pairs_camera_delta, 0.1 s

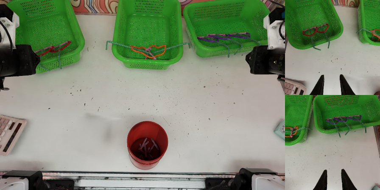R 308 -102 556, -5 -25 97, 100 -1 5, 24. L -287 -91 517, 3 -22 98, 100 -6 -5, 24. Camera 690, 3 -45 -89

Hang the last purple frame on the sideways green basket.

R: position x=+0 y=+10 z=-15 rotation rx=-0.4 ry=+1.2 rz=+1.1 grip=+1 | L: position x=-14 y=-2 z=+3 rotation rx=+1.6 ry=-4.1 rz=+2.7 grip=+1
